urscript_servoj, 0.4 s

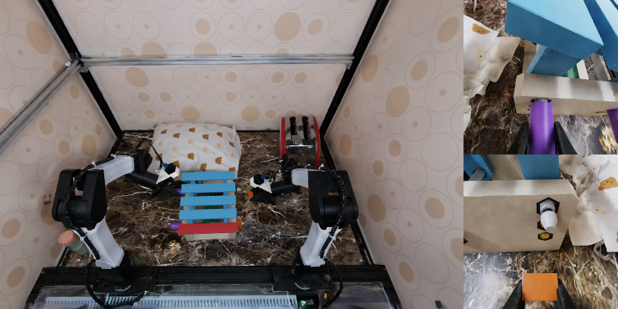R joints 3 103 53 -33 -59 -84, 292 -147 76, 1 86 -50, 100 -1 0, 31. L joints -2 105 66 -57 55 84, 294 154 113, -9 -82 -57, -98 -2 19, 25. Camera -151 -56 866, 64 -1 -76, -1 -100 0
servoj([0.0465, 1.8034, 0.9168, -0.5820, -1.0314, -1.4589]) # right
rq_move(172) # right
servoj([-0.0377, 1.8278, 1.1548, -0.9954, 0.9640, 1.4613]) # left
rq_move(189) # left

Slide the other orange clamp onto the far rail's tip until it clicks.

servoj([0.0642, 1.7941, 1.0561, -0.7731, -1.0417, -1.4852]) # right
rq_move(186) # right
servoj([-0.0669, 1.8268, 1.1572, -0.9851, 0.9997, 1.4449]) # left
rq_move(206) # left
